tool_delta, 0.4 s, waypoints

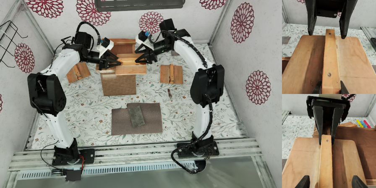R -26 587 585, -91 42 -3, -5 -4 100, 53. L -125 614 573, 95 31 2, 5 -7 -100, 19. Camera 861, -2 85 53, 100 2 0

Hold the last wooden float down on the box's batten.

R532485455487497510501 L500500500500500500481
